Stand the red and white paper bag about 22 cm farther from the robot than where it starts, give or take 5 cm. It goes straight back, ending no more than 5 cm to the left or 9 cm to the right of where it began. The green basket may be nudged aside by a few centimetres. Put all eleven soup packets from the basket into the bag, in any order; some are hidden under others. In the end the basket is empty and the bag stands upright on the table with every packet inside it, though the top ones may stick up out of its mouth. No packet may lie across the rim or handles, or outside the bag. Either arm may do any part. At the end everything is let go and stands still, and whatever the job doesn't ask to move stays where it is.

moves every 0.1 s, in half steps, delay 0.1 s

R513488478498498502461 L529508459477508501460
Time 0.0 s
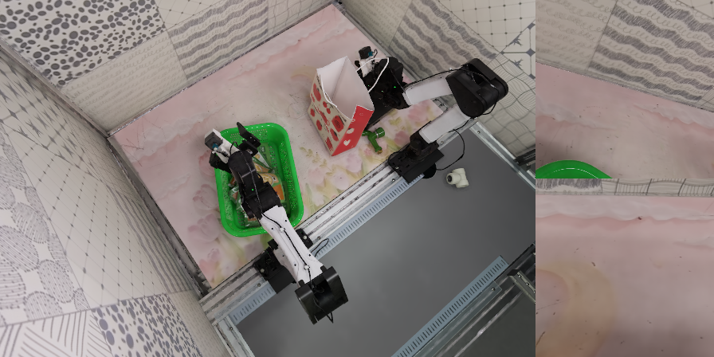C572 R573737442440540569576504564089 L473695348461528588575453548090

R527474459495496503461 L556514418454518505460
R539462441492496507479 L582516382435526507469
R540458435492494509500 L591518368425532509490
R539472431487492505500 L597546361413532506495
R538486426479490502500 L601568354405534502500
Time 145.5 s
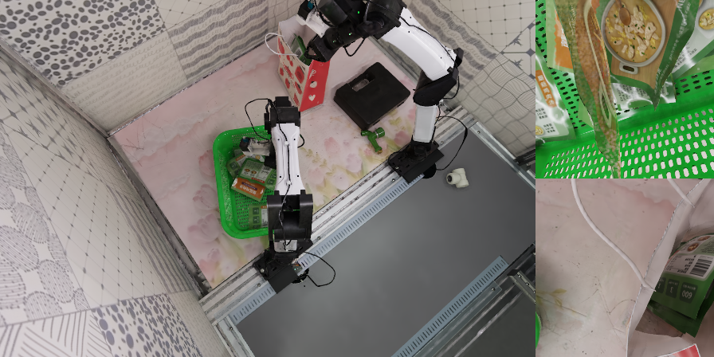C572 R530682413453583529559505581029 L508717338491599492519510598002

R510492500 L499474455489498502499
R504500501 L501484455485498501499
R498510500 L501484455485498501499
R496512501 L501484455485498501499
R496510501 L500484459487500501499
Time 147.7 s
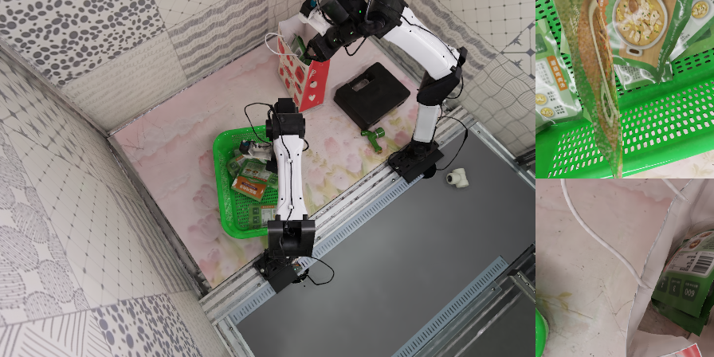C572 R530684413451583526563514577040 L510706333495600503519498598001

R468408479442518582500 L553404540577512455499
R469394475441514586500 L555410548577514455499
R478392471437508585500 L558416553577516455499
R482396468434502582500 L557414557581518454499
R499394459432494580500 L557406559585518455499
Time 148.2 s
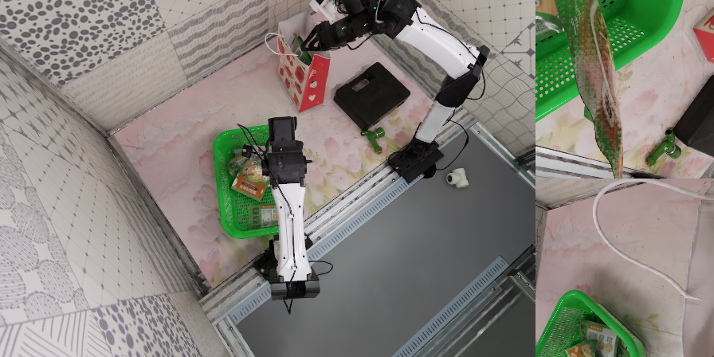C572 R526679412424565508559562552040 L517690332518587547516451586001

R510388453432488578500 L557398561589518456499
R531388439431478573500 L556392563591518456499
R550386429434468572500 L554388563595516455499
R578400410435456564500 L551384560597514455499
R600414396437446556500 L550376555599514456499
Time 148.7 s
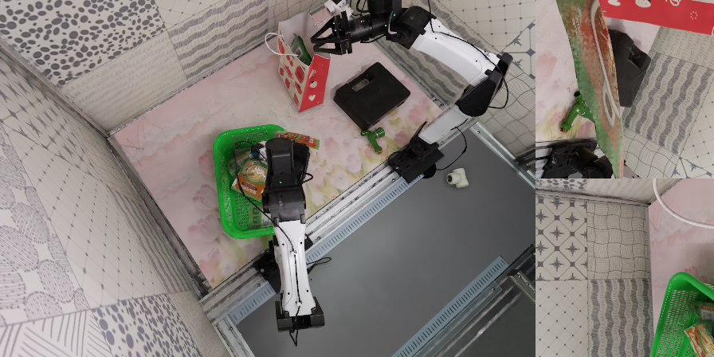C572 R530670405406530485529595513040 L525682336539551577502416555001

R624438379444436541500 L548364551603514456500
R640460370453428531500 L550354543609514458500
R606464396475442523500 L548352533612514456500
R565464426492458517500 L544348522616512455500
R530460455505474513500 L537354510609508458500
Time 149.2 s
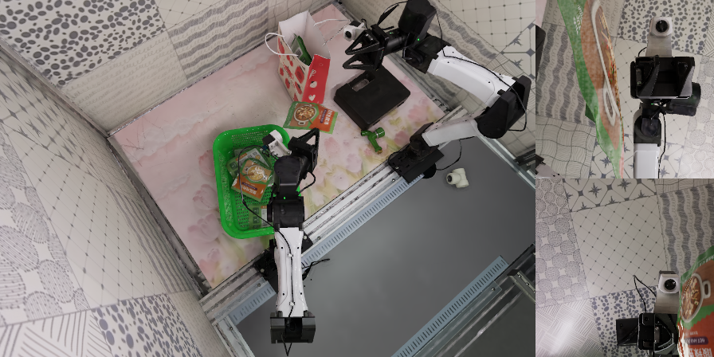C572 R551666389411500455510597480040 L533676343549505587482403516001

R518472471506484509500 L531364500604506461500
R512482480507490506500 L525372489598504463500
R512488484505494505500 L519376479595504465500
R509490488505496503500 L508388471579502474500
R506492491 L496396460565500481500
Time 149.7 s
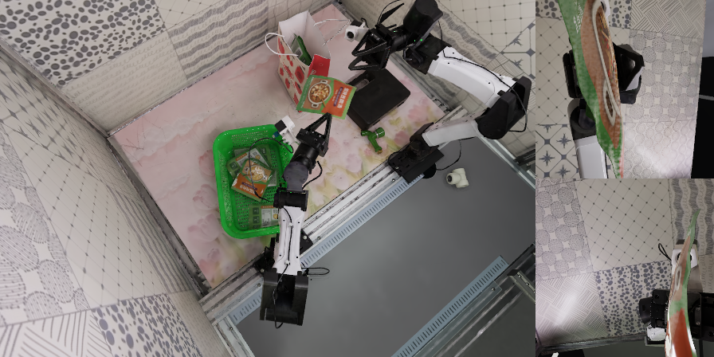C572 R553662385415497447508598482040 L539672351550469581465407486001

R503494495 L492406453552500486500
L492426460540500492500
L498450469528502496500
L501464476521502498500
L502474482516502499500
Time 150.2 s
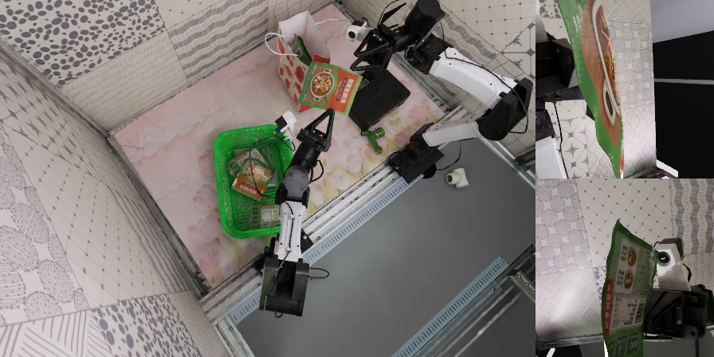C572 R554662385416497446507598483040 L539663348546450574459415468001

L501480486512502501500
R500496500 L502486490508502500500
L501492494
hold
hold
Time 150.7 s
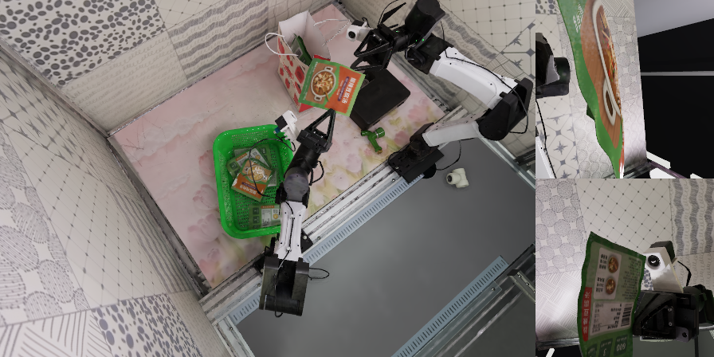C572 R554662385416498446508598484040 L538660346545445570458417462001

L502504502
L502504502
hold
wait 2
R490486500509498504500 L496502509499498512500
R480474500519494508500 L490502516501496525500
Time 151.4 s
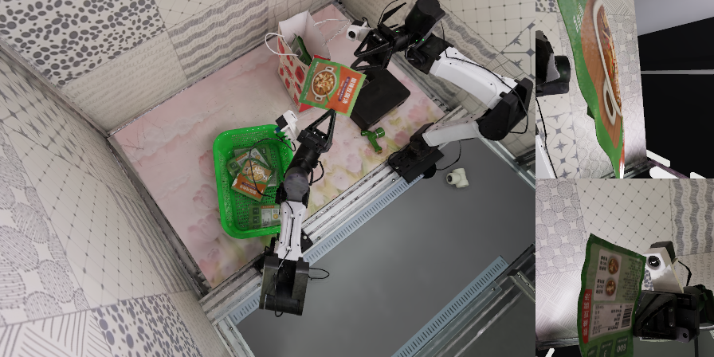C572 R554661384416498446507598484040 L539660346546445570459417463001

R469466500528490512500 L489502524501496533500
R464478505529490510500 L486498528502494539500
R462490506527490508500 L490500527501496541500
R462494506525490507500 L493504525501496543500
R457506493516494503500 L496506520499498533500
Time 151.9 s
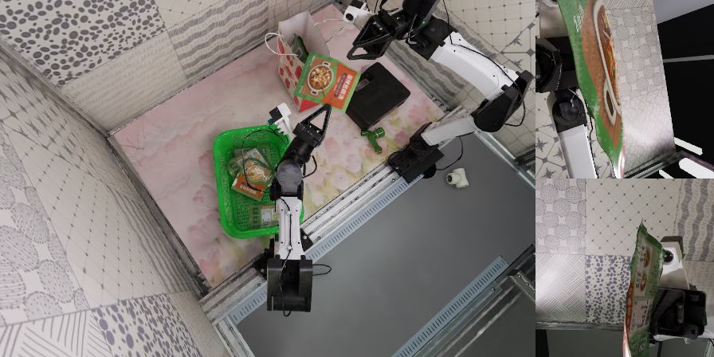C572 R549651384419500442497600504040 L535660350554454570475411461001

R451520481507496497500 L501506513499498522500
R448528477 L500506508499498512500
R444524484499504494500 L499500506500496508500
R446520493499506496500 L495496505501496504500
R448518493499508496500 L495494505
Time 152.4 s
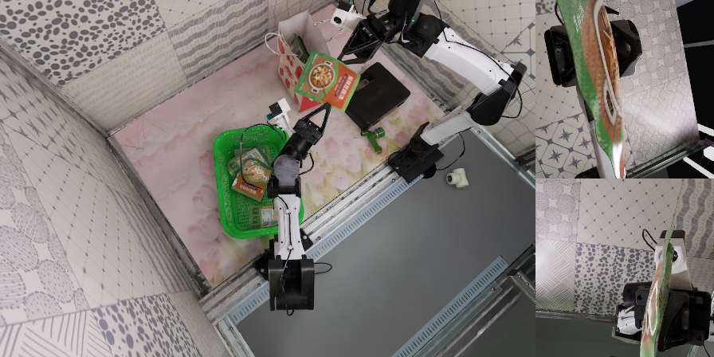C572 R542651378422502437495599510040 L536662351559460570484409462001

R461514500498506498500 L495492503
R472510508498506498500 L495492503
R481508512498506500500 L496494501
R485508513498506500500 L496496501
R485510511
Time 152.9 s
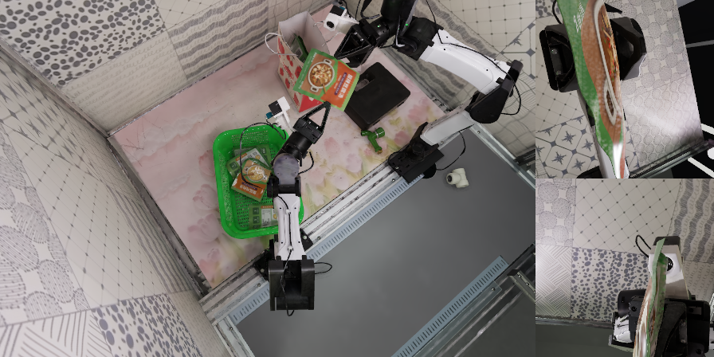C572 R538652376421503438495599511040 L536661352559461571486409462001

R488512510
R488514508497502495500
R491516506497502495500
R493514503
R498508500
